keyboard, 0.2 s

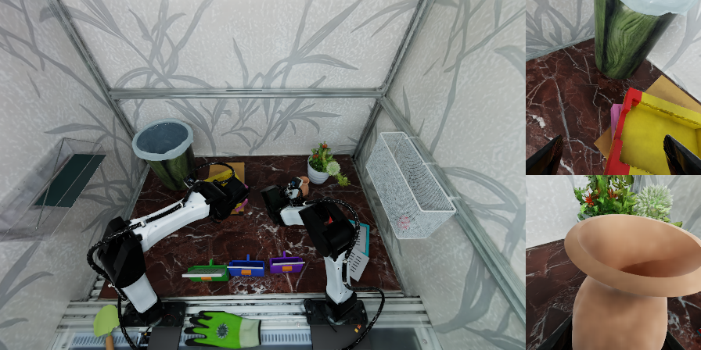R 161 797 555, 63 30 72, 76 -7 -64, 64. L -226 679 464, -55 52 65, 65 -21 73, 90. Camera 893, 0 77 64, 100 0 0

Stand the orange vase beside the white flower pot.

R> a7 f1 w20 i1 q2 x14
